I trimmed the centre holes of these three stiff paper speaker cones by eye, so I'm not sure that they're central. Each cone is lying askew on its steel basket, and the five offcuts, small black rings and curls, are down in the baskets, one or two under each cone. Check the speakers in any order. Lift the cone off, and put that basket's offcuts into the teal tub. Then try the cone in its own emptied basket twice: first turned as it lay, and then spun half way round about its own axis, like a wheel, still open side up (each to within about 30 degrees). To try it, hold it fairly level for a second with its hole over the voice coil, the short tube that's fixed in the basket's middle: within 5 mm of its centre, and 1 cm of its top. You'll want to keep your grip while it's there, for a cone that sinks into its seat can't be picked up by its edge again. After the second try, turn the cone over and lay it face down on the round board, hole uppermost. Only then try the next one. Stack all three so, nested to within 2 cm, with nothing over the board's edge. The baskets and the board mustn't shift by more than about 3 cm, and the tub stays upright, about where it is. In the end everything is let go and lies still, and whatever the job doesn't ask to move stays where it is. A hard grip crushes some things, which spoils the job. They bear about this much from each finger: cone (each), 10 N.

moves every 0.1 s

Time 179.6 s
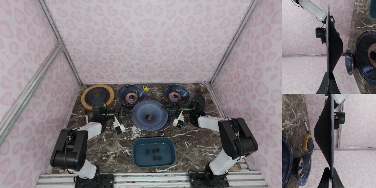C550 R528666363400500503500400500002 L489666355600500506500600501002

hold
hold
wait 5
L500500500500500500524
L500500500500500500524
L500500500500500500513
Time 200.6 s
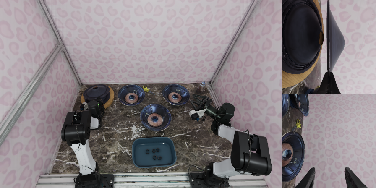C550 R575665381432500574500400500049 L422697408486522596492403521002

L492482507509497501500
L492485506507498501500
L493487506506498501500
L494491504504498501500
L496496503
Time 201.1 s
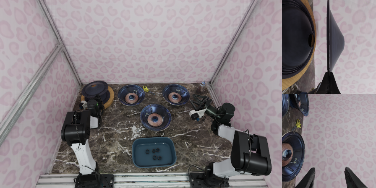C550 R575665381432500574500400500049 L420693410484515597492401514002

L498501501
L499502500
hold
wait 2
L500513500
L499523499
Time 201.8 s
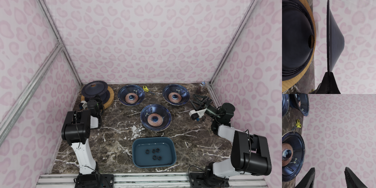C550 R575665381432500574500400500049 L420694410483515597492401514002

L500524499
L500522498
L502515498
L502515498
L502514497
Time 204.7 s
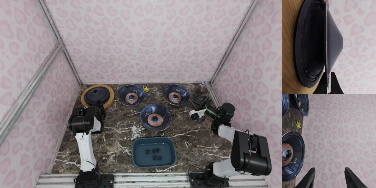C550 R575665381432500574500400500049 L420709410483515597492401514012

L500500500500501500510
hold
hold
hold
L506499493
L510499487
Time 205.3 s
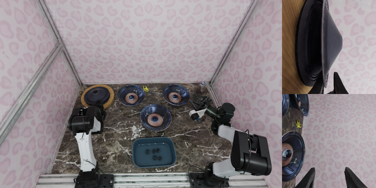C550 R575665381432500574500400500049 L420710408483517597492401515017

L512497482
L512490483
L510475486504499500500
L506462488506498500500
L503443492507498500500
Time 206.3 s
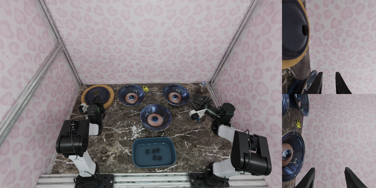C550 R575665381432500574500400500049 L427682398485509599494401508027

L510475473492498499526
L511475469493497499519
L506487477494497499510
L501499486494497498500
L497510494494497498500
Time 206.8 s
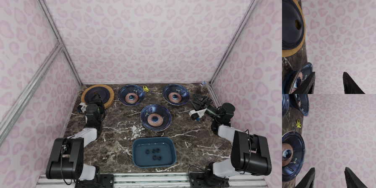C550 R575665381432500574500400500049 L431673390486512598494401511049

L497510496495497498500
L497504496497497498500
L498502497498497498500
L499500497
L499497498
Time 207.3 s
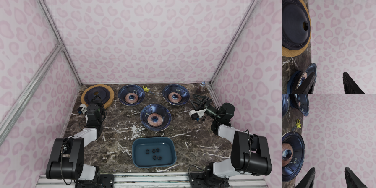C550 R575665381432500574500400500049 L430676389484517597492401515049

L499494499
L500494499
L500496500
L500498500
hold
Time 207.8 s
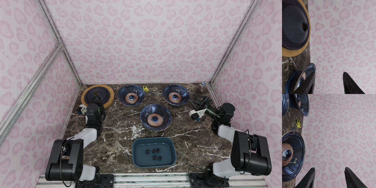C550 R575665381432500574500400500049 L430675389483516597492401515049

hold
hold
hold
hold
hold
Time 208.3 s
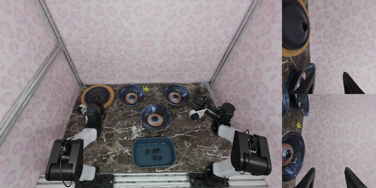C550 R575665381432500574500400500049 L430675389483516597492401515049

hold
hold
hold
hold
hold
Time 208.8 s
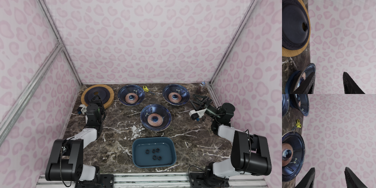C550 R575665381432500574500400500049 L430675389483516597492401515049

done
